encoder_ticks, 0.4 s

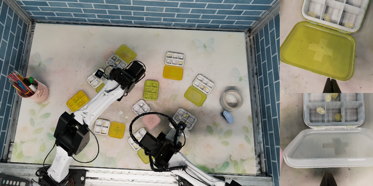R joints 56 87 44 -47 29 89, 192 -162 34, 39 -26 -88, -54 -84 1, 1. L joints -34 135 116 -73 -19 -96, 400 94 48, 16 30 -94, 88 -48 -1, 2. Camera 174 -27 948, 23 1 -97, 5 -100 0
2687,3036,2547,1511,2373,3056,1,1657,3590,3373,1213,1830,951,2

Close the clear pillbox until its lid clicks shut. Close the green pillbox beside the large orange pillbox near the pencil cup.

2626,3021,2556,1520,2368,2988,1,1674,3558,3374,1226,1895,1097,27
